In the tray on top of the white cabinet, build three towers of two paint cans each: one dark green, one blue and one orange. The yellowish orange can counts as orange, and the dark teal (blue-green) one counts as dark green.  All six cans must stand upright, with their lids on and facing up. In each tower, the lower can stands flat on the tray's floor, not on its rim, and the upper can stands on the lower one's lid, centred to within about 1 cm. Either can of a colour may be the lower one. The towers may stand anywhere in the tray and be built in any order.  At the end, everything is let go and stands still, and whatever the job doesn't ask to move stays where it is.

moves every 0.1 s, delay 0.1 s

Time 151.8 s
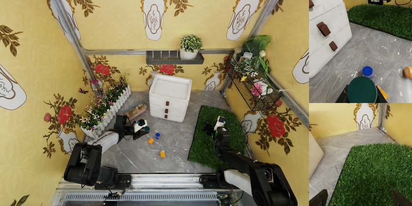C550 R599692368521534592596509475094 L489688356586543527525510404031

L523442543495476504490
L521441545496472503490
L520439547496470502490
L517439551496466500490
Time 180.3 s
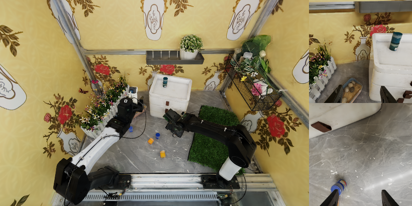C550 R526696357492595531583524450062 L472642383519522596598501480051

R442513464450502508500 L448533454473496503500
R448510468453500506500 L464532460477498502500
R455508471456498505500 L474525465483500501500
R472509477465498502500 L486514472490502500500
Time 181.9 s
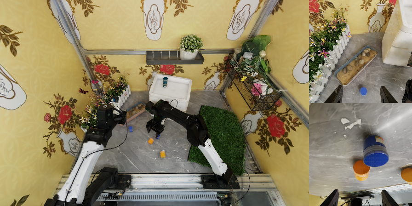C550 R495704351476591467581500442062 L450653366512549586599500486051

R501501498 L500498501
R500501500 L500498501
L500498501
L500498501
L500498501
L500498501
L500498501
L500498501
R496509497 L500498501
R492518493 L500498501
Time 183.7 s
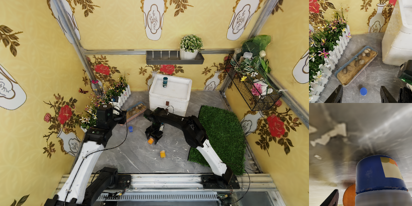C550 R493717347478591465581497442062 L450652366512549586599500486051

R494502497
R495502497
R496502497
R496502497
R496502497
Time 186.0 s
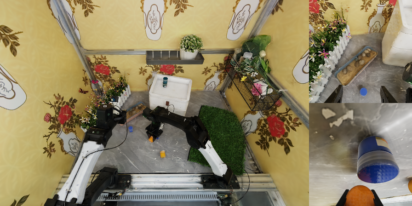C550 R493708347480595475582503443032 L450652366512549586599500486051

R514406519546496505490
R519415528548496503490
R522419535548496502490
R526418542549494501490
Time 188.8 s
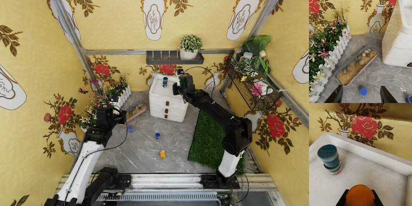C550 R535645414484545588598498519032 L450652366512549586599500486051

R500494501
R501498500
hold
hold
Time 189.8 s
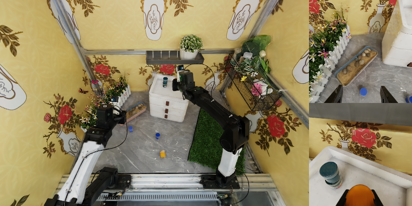C550 R535641420484540590598499518032 L450652366512549586599500486051

R497535516
R496532508
R495531503
R496529502
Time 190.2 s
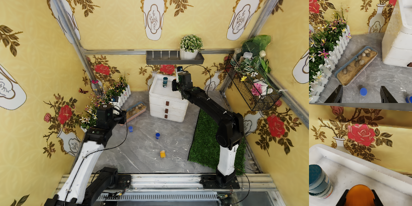C550 R535648425486541590599498516032 L450652366512549586599500486051

R497525501
R497520501
R497519500
R498518499
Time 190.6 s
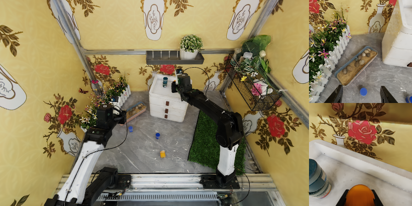C550 R535651426485540591599499517032 L450652366512549586599500486051

R498518499
R498518499497499499490
R498518499497499499490
R498518498497498499490
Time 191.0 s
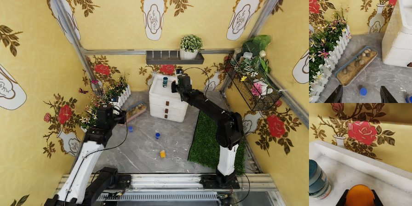C550 R535651426485539591599499517032 L450652366512549586599500486051

R498517498497498499490
R498510499
R499504500
hold
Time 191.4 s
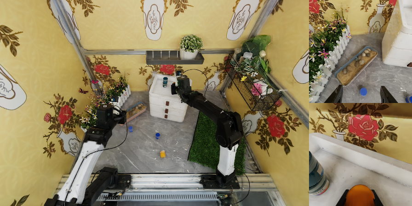C550 R535655425484541590598499518032 L450652366512549586599500486051

hold
R500502500
R501502500
R501502500
hold
R501502500
hold
R501502500
R501502500
R501502500499501500521
R500502500499501500521
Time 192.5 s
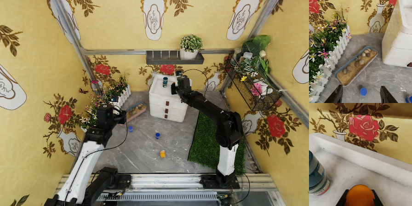C550 R534655426483541590598499519033 L450652366512549586599500486051

R500502500499500500519
hold
R500498499
R500497499
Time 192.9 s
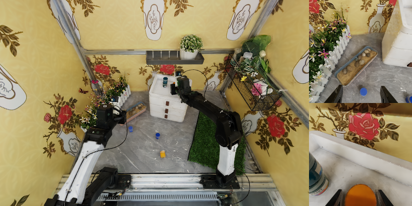C550 R534657426484542589598499518052 L450652366512549586599500486051

R500497499
R500487496
R501477494
R501457487
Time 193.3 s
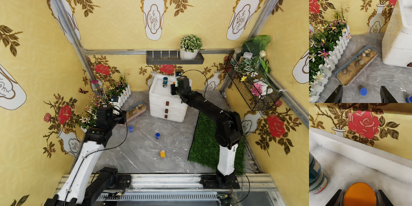C550 R535657425484543589598498518052 L450652366512549586599500486051

R501437481501501501500
R500425463498501502500
R501419445495503502500
R497447423491503500500
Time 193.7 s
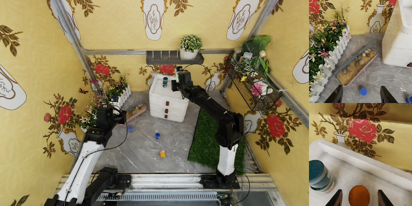C550 R535645422485546588598499518052 L450652366512549586599500486051

R494478411487504499500
R495517411483505497500
R496542419481507496500
R497556427479508495500
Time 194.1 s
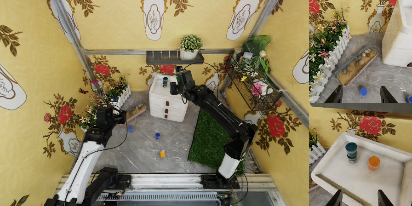C550 R529636397483555582598501519052 L450652366512549586599500486051

R496556431480508495500
R496551433480508496500
R496547433480508497500
R496545434478507497500
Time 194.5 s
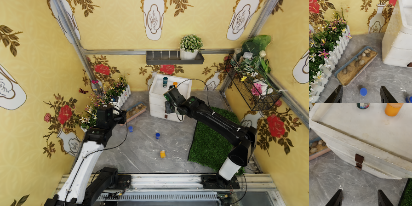C550 R523657375490574566599499516052 L450652366512549586599500486051

R495548434476507496500
R493552433472505496500
R490560431468504494500
R489566429464502492500
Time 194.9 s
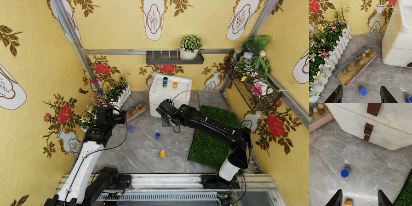C550 R519671356494588547599500513052 L450652366512549586599500486051

R489566427461501492500
R491558432462501493500
R492550437464500494500
R495540449472500495500
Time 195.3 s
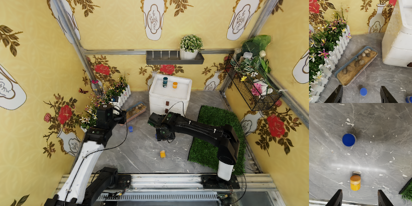C550 R513691338499599514599500513052 L450652366512549586599500486051

R498533458480500496500
R501523469488500497500
R501515480493500498500
R501508488496500499500
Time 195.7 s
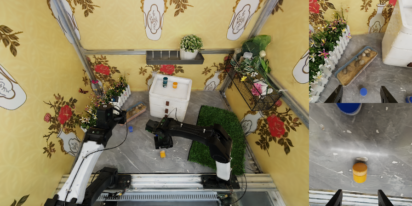C550 R511701328501600494599500513052 L450652366512549586599500486051

R502506492497500498500
R504505492498499497500
R505504493498499497500
R505504493498499497500
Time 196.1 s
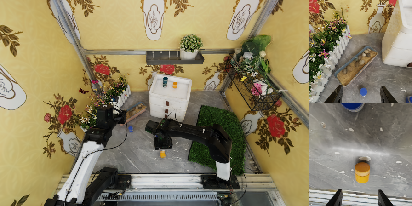C550 R510701327499600493599501513052 L450652366512549586599500486051

R505504493498499496500
R505503493499499496500
R505502494499500497500
R505501496
R504500498
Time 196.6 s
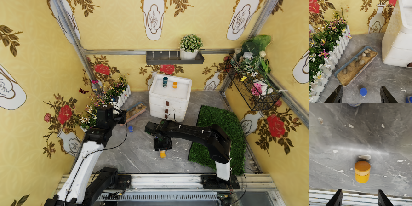C550 R511703326501600492599500514052 L450652366512549586599500486051

R502498499
R501498500
hold
R499498501
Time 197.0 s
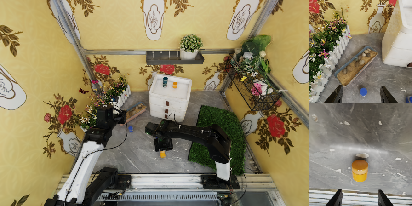C550 R512703325503600491599498513052 L450652366512549586599500486051

R499498501
R499498501
hold
R499498501
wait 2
R499509500500500501510
R499520499500500501510
R499531498500500501505
R497537498
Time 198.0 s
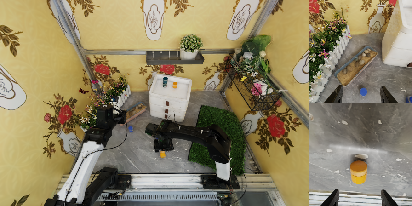C550 R513705325503600491599498513061 L450652366512549586599500486051

R493535499
R492533500
R492526500
R493519500
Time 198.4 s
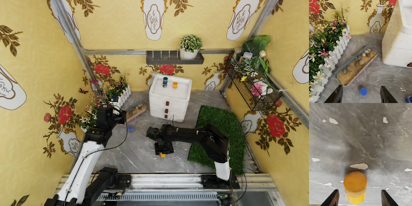C550 R513714324504600491599498512061 L450652366512549586599500486051

R494513500
R496510499
R498510498
R499510498
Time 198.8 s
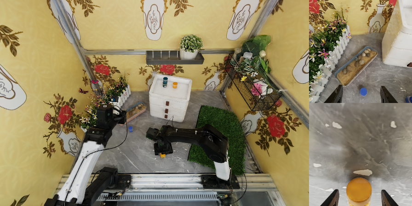C550 R512716325501600492599500512061 L450652366512549586599500486051

R499508498
R499504499
hold
hold
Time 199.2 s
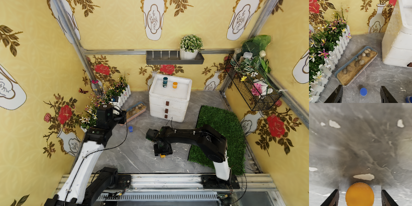C550 R512718324502600492599499513061 L450652366512549586599500486051

hold
hold
R501500500500500499460
R501500500500500499460
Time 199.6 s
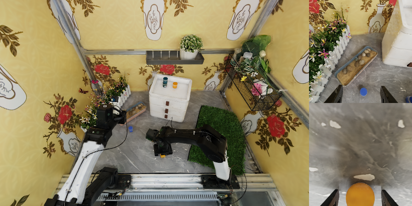C550 R512718324502600492599499513052 L450652366512549586599500486051

R501500500500500499460
R500500500500500500469
R500500499500500500469
R500500499500500500469
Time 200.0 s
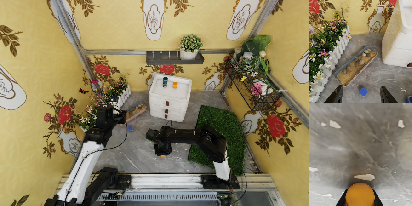C550 R512718324502600492599499513032 L450652366512549586599500486051

R500491501
R500481502
R500464511504498501490
R498447520509496504490
R500431535520493508490
R504419546530491511490
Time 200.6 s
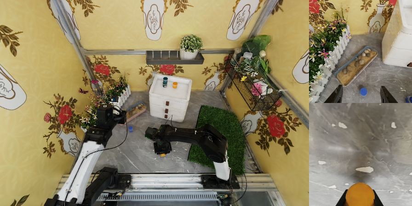C550 R511712325502600494599499515032 L450652366512549586599500486051

R509414555538492512490
R512415562543494511490
R515419565545497510490
R517423567547500510490
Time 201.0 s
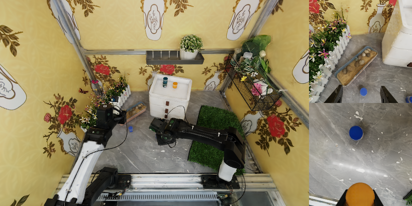C550 R513689337490596525597504523032 L450652366512549586599500486051

R521424568547503510490
R523421569548504511490
R524416569548505511490
R526413568549505512490
